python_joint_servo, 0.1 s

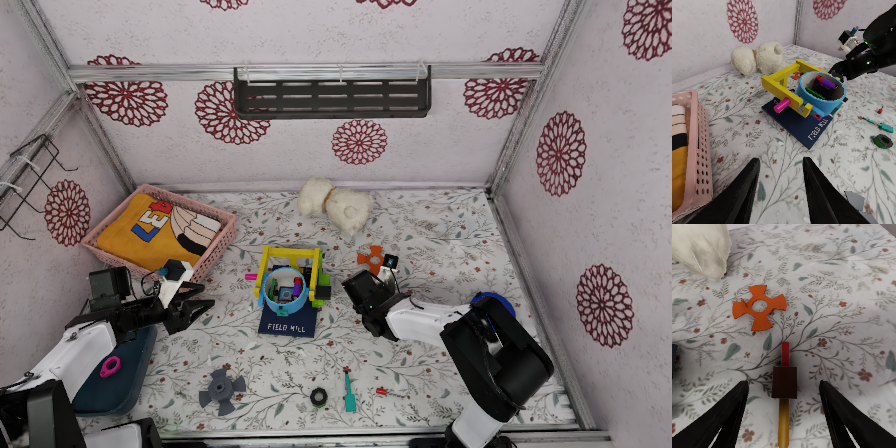R joints 35 95 44 -9 33 45, 341 -176 58, 67 -20 -71, -31 -95 -2, 71. L joints 13 72 35 -15 56 43, 296 233 151, 52 -73 -43, -80 -60 5, 44. Camera -136 -55 900, 65 -1 -76, -2 -100 0
right.servo_j([0.613, 1.654, 0.766, -0.155, 0.579, 0.784])
right.gripper.move(0.071)
left.servo_j([0.232, 1.261, 0.607, -0.263, 0.979, 0.754])
left.gripper.move(0.044)

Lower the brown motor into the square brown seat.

right.servo_j([0.618, 1.662, 0.770, -0.162, 0.607, 0.795])
right.gripper.move(0.072)
left.servo_j([0.263, 1.215, 0.545, -0.198, 1.050, 0.786])
left.gripper.move(0.045)
